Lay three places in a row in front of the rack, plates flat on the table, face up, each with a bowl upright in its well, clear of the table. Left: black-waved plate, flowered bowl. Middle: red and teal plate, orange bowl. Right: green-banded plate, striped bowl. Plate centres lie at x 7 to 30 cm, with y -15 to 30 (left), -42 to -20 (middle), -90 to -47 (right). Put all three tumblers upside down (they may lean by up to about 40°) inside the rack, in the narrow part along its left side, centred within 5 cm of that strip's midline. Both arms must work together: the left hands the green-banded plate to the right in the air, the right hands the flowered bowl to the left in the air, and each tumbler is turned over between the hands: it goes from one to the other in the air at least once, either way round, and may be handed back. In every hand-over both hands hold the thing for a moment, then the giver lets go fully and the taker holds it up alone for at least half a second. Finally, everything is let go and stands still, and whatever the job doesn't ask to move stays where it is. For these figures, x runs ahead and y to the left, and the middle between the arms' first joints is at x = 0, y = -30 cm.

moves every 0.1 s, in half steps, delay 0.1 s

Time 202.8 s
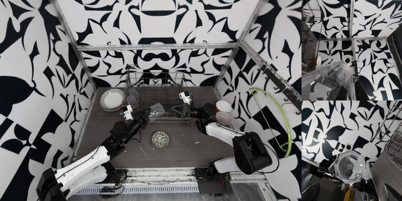C551 R525647352401488509493588546085 L499639348564490576493400493008

R499524490493502501500
R498520495496502500500
R499516497
R499516497
R499516497
R499516497
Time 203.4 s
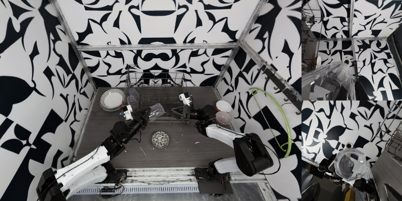C551 R525648351401487510493589545085 L499639348564490576493400493008

R498514499
R498508499
R499504502
R499504502
hold
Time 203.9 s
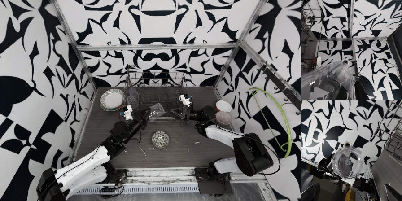C551 R525649351401487510493589544085 L499639348564490576493400493008

R499504502
R499504502
R499504502
R499504502
R499504502
R500504500
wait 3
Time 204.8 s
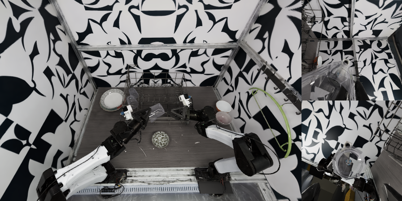C551 R525650351401487510493589545085 L499640348564491576494400493008

hold
R484494505
R467486509
R455480514
R453472522
R455474523
R459480520
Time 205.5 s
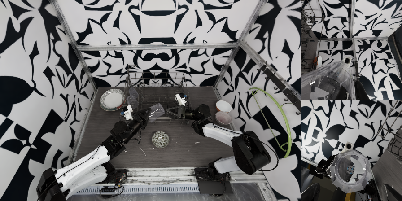C551 R518648351401487508492589545085 L499640348564491576494400493008

R471488518496504500500
R476492514496504500500
R478492511
R475490507
R482486508
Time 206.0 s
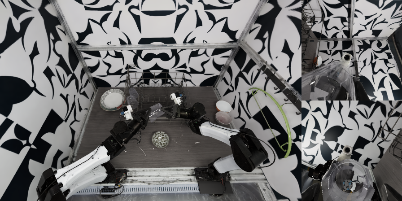C551 R512648352401488509493590543085 L499640348564491576494400493008

R483488509
R484488507
R481490505
R481488505
R486488508
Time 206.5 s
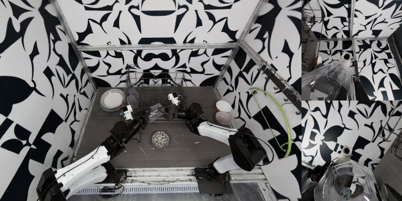C551 R508648351401488509493590543085 L499640348564491576494400493008

R492488507
R496486507
R496486507502502501489
R497486505502502501489
R497488505502502501494
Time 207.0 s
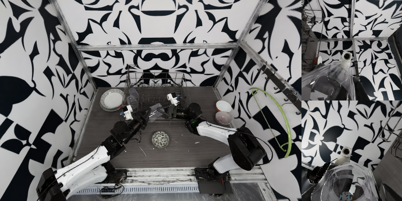C551 R507648352401488510493590543078 L499640349564491576494400493008

R499490506 L501496498
R499492502 L501496498
R500494500 L501496498
R500498500500498500460 L501496498
R501498498500498500460 L501496498
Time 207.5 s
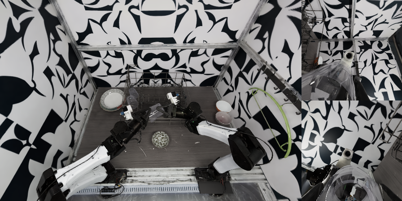C551 R507647352401488511494590544073 L498640349564492577494400494008

R501498498500498500460
R501498498500498500460
R501498498500498500460
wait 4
L501498498500500500533
L500498500500500500533
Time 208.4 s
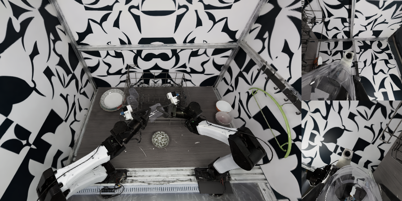C551 R507646352401488511494590544072 L498640349564491577494400493012

L500502500500500500524
L499512502
L499520502497500505500
L499520502496500507500
L480524479494500506500
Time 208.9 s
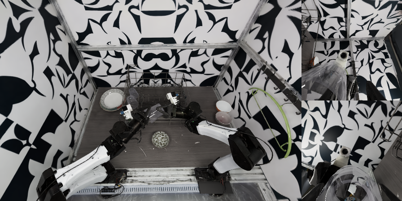C551 R507647352401488509493590543072 L499637348564487576492401491040

L461526455494500506500
L458528456495500504500
L451544465491496508500
L442558481484490512500
L447560488483490514500
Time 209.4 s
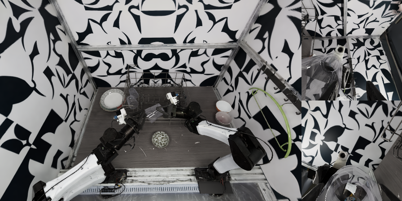C551 R506646352401488509493590543072 L491635340565484575489401489040

R501488526509500496490 L445580513475486516500
R503474552518496492490 L444586530468484516500
R503462573526492487490 L443602544461484520500
R504478550519492487490 L465586529467492514500
R502490542516488484490 L466580524469494510500
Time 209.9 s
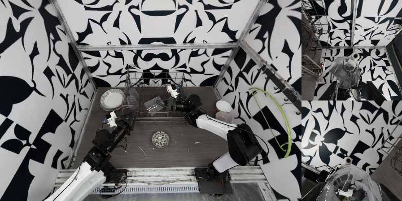C551 R507639361401488509494585552072 L477642343554495584495400497040

R500498541516484479490 L461578524469494510500
R501488560521484480490 L444582535466488511500
R504496546516488484490 L461572524471494507500
R502504538516488484490 L467572523471496507484
R499510538515486481490 L462572527469496506484
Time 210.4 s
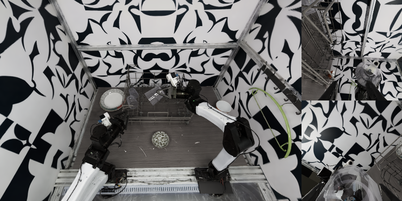C551 R507633372400495503498577564072 L467651349546508588500400509037

R498502552521486482490 L447580537466490508491
R503508539515490486490 L462566527473494508500
R498526524515492486490 L467558525475496507500
R488540516515492486490 L461550529480494507500
R481540521520492486490 L446554539476490510500
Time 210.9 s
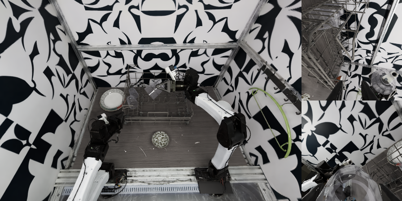C551 R507630381400502500501566575072 L458662355540524589502403525025

R485536514516494488490 L460540530482492508500
R478538511515494486490 L462534531484494507500
R469538510519494483490 L459536537483494509500
R460538514522494480490 L445542545482490511500
R468538507514496483490 L459530537488494509500
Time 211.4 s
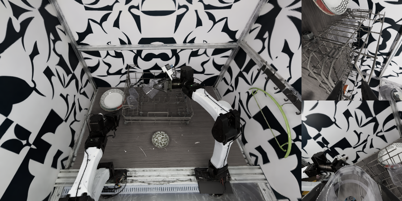C551 R503633386400509499504554584072 L448671363532538587503408539025

R471546507512496479490 L461534537488494509500
R467548509513496477490 L456530542490494510500
R461546512518496476490 L446530555489490512500
R470546504511496481490 L458524543492492509500
R469552501510496478490 L458526543491492511500
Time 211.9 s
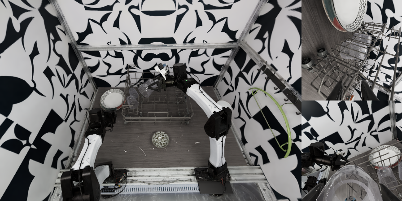C551 R496637390402520501509541591072 L440681371525551582505414552025

R468554505513496477490 L448530547489490512500
R460550510518496476490 L436538560486488513500
R469548501511496481490 L448532544489488512500
R468556496511494481490 L449536542489488512500
R468560496514492480490 L445536545488488514500
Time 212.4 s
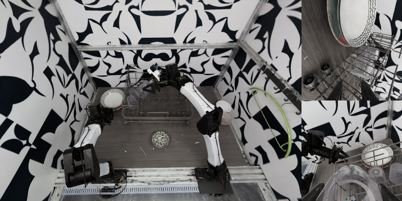C551 R489642393405530503512528595072 L433688380520559578506419559025

R459562500520492481490 L434546557483486514500
R468554496513492485490 L445540540486488513500
R467564486512490486490 L447542537484488512500
R467568486516486488490 L443544539483486514500
R460576485521484491490 L435554551479484513500
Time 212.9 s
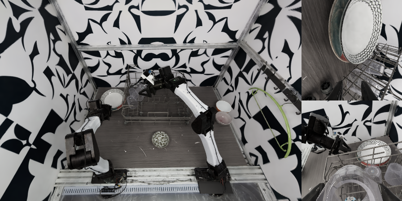C551 R483650393408538505511515598072 L425694390514565575507424565025

R466568488516486493490 L446552531480486512500
R464580482516484495490 L464542507482490508500
R463578479521482500490 L478528490487492507500
R465578476520480502490 L482520487488494505500
R464558475522482506490 L484520488491494504500
